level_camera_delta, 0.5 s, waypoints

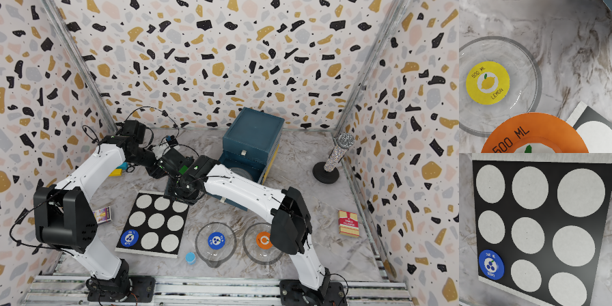R -178 689 386, -44 88 18, 89 46 -4, 47. L -227 700 522, 49 82 31, 53 1 -85, 62. Camera 866, 0 77 64, 100 0 0

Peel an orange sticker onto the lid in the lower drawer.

R676428547514525506547 L621452495493546506495
